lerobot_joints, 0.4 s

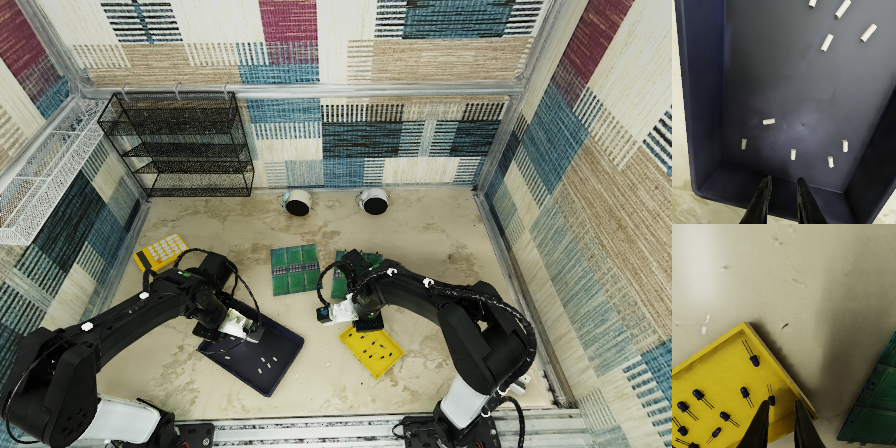R joints 35 95 57 -45 -2 -63, 247 -128 36, 7 11 -99, 99 12 8, 18. L joints -24 82 51 -51 5 89, 228 192 59, 7 -13 -99, -92 37 -11, 19. Camera -127 -61 884, 63 -1 -77, -3 -100 -1
{"right_j1.pos": 35.1, "right_j2.pos": 95.2, "right_j3.pos": 57.4, "right_j4.pos": -45.0, "right_j5.pos": -2.5, "right_j6.pos": -62.7, "right_grip.pos": 19, "left_j1.pos": -23.5, "left_j2.pos": 82.3, "left_j3.pos": 50.7, "left_j4.pos": -51.5, "left_j5.pos": 4.9, "left_j6.pos": 88.6, "left_grip.pos": 20}

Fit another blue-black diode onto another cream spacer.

{"right_j1.pos": 38.5, "right_j2.pos": 92.8, "right_j3.pos": 57.1, "right_j4.pos": -47.8, "right_j5.pos": -0.5, "right_j6.pos": -70.2, "right_grip.pos": 19, "left_j1.pos": -24.0, "left_j2.pos": 80.9, "left_j3.pos": 50.1, "left_j4.pos": -51.4, "left_j5.pos": 1.0, "left_j6.pos": 88.1, "left_grip.pos": 20}
